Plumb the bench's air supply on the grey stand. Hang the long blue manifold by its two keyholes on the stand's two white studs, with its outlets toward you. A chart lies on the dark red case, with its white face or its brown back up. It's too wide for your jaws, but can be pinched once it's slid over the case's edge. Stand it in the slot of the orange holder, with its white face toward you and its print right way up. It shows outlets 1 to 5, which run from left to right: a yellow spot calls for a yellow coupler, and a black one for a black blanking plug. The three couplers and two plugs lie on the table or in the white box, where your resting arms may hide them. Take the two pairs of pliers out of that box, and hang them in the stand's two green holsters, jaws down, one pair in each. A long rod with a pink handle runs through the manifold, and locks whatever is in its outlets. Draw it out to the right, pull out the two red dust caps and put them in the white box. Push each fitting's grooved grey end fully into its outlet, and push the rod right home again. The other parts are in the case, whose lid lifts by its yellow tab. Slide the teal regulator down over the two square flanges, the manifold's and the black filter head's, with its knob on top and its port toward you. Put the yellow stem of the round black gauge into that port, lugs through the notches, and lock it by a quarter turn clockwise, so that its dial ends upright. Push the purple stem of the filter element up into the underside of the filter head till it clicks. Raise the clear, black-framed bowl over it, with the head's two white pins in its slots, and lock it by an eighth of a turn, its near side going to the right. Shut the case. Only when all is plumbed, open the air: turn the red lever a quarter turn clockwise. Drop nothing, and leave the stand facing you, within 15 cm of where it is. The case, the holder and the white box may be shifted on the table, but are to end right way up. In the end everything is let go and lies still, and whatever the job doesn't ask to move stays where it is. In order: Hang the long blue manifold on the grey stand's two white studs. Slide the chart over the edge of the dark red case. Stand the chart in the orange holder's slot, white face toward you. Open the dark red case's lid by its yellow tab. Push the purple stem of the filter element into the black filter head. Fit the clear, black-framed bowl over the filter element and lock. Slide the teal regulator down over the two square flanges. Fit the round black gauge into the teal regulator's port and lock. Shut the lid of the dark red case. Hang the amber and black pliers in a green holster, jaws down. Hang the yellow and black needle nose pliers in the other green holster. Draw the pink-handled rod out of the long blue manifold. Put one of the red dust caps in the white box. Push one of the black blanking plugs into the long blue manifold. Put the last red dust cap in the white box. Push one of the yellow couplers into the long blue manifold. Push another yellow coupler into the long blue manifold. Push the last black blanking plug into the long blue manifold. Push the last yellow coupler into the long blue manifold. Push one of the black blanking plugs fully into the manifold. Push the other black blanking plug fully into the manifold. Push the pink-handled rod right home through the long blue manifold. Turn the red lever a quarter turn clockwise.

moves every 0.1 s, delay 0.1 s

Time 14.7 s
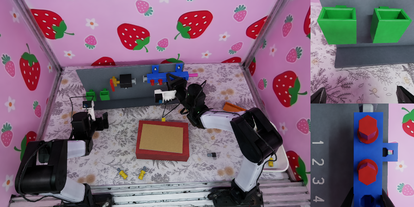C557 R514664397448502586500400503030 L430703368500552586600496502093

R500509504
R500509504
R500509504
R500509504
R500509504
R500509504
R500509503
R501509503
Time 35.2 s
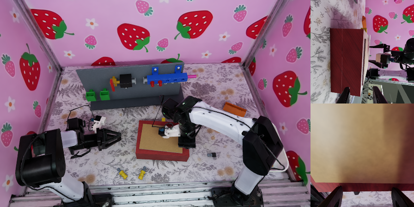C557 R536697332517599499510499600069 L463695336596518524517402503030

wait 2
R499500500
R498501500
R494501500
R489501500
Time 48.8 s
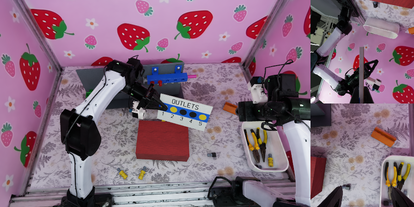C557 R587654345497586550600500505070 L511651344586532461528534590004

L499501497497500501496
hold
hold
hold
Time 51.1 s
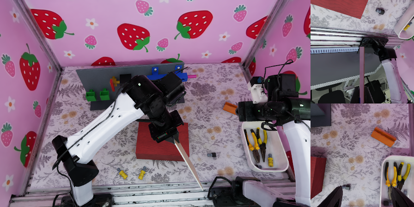C557 R587654345497586550600500505070 L519647310543587475589463525004

L492494522546528506496
L493494528546529507496
L495497533546529508496
L496496537546530509496
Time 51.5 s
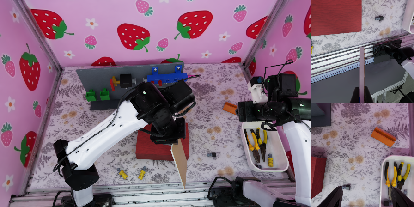C557 R587654345497586550600500505070 L518648310531595494594468484004

L498495541546530509496
L498495545546529511496
L499492548547529511496
L500488552547529511496
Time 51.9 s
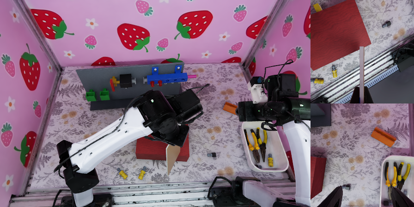C557 R587654345497586550600500505070 L517653316521597515585490448004

L500484554547529511496
L501481556547528511496
L502480556547526511496
L503476549541520508496
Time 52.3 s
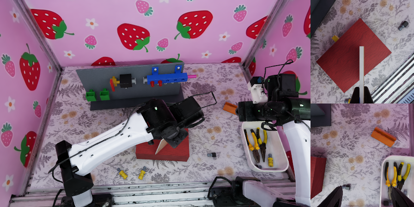C557 R587654345497586550600500505070 L516658325515592535566516427004

L504472543535515504496
R494502502498501504500 L505468534528508499496
R488503504495501507500 L503468527522503497497
R474507510489503517500 L501468522518499496497
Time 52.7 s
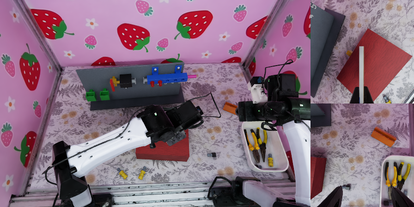C557 R586655345497587549600501504070 L517659331516585550548537421004

R461508514484504526500 L499470520516498495497
R449508515480507533500 L498471518515497495497
R443508512476509536500 L498471518514496494497
R440506508473511536496 L498474515512496495496
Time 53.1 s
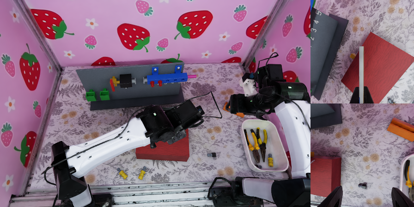C557 R575660352477592533597526497070 L517656333518582554548540422004

R440503506470512536500 L498482513510496496496
R442501504468514534482 L500490509507497498496
R443499502465515533484 L500496506504498500496
R445498501463515531482 L499500503
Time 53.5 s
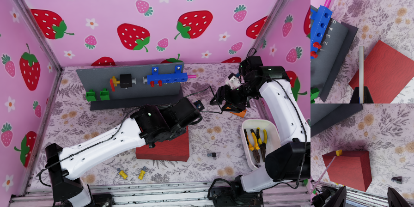C557 R559664357452587511583549474051 L517651336520577561551545427004

R446497500461515530490 L499502501
R447496500460515527493 L500503500
R448495501458515526500 L501503499
R450498497465512521500 L501503499
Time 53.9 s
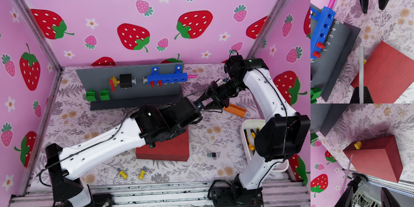C557 R545667360432573490565553445040 L517651336519576562552546428004

R452502494471510517500 L501503499
R463501491481507511500 L500503499
R473502493488505508500 L500503499
R485501496492504505500 L500503500
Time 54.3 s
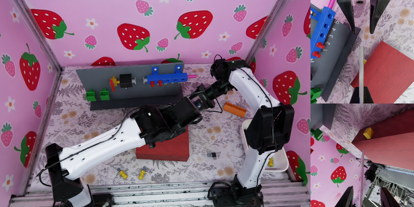C557 R534669358424563482556547432040 L517651336519576562552546428004

R491498498495503504500 L500503499
R494495497496501504500 L501502499
R495494495496500504500 L501503499
R495494494496500503500 L500502500
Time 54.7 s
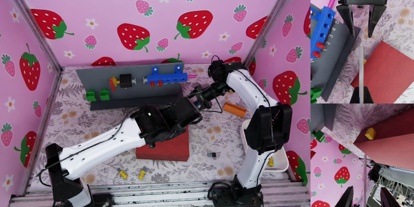C557 R532670359423561483553546429040 L517651336519576562551546428004

R495495494496500503500
R496496494496500503500
R498497495497500502500
R499498496
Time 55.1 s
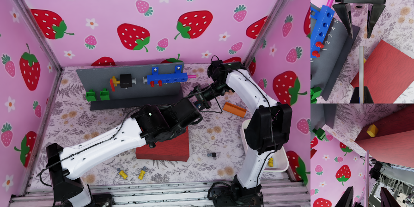C557 R531669359421559482552547428040 L517652336518577562551546427004

R500499497
R501500498
hold
hold
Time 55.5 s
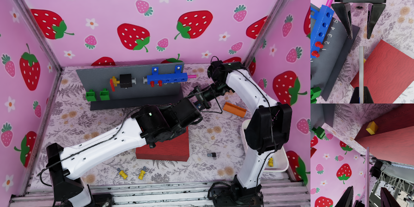C557 R531669358421558481552545427040 L517652336518577561551546427004

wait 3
R498502500
R496503499
R490507498
R485508499
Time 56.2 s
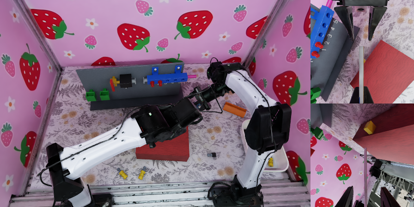C557 R530671356422558479552543426040 L517652336519577561551546427004

R482509500503500501500
R482506503505500501500
R485503505506501502500
R488501506506501502500
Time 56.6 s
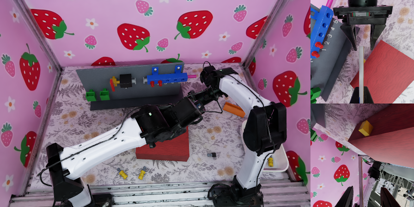C557 R525676354422558477553542426040 L517652336519577561551546427004

R490499506506501502500
R490498506505501502500
R490498504505501502500
R492498504505501502500
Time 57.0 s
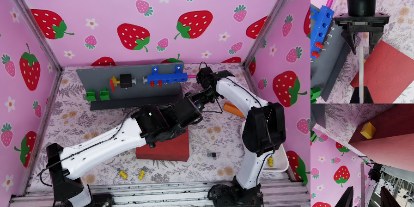C557 R522678354422558477553542426040 L517652336519577561551546427004

R492497504505501502500
R492497505505501502500
R494495505505501502500
R496494504504501501500
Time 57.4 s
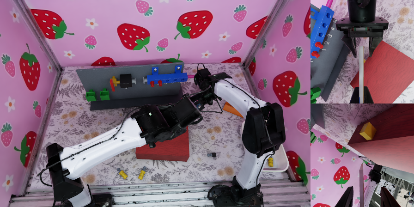C557 R520679354422558477553542426040 L517652336519577561551546427004

R497493505505501501500
R498493505505500501500
R498493504505500502500
R499494504504500501500
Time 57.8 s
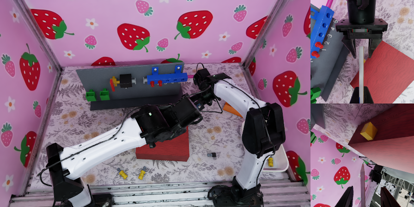C557 R520679354422558478552542426040 L517652336519577561551546427004

R499494504504500501500
R499496503503500501500
R499498503
R499499502
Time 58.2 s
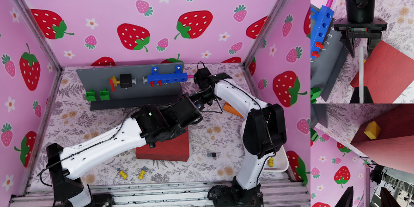C557 R520677355421558480552545427040 L517652336519577561551546427004

hold
hold
hold
hold
R500499500500500500460
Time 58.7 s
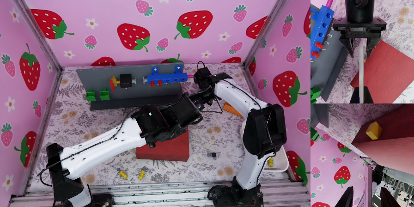C557 R519677355421558480552546428040 L517652336519577561551546427004

R500499500500500500460
R500499500500500500484
hold
hold
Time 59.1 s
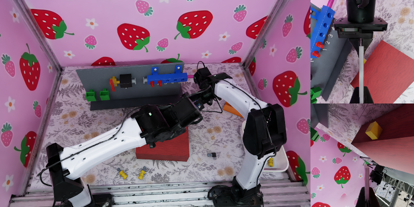C557 R519677355421558480552545427004 L517651336518577562551546428004

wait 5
L501501499499501500526
L501501499499500500526
L501501499500500500520
hold
L498503501
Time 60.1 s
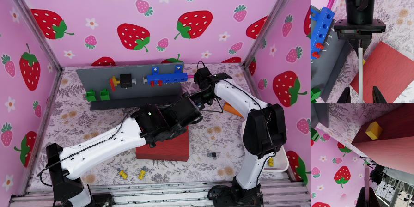C557 R519677355421558480552545428004 L518651336520577561551545427029

L498503501
L498503501
L499503500
L499503501
L499503500
L498503501
L499502501
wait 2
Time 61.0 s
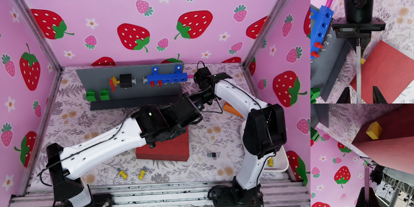C557 R519677355421558480552546428004 L517652336519577561551546427030

hold
L499496497
L499493494
L496483486
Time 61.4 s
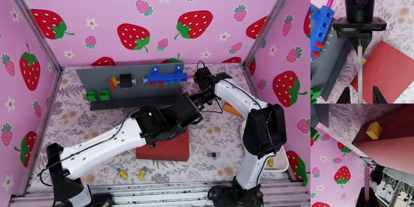C557 R519677355421558480552546428004 L517651336518577562551546427030

L493473478
L482463475499497497500
L471460476497493496500
L448463485495485494500
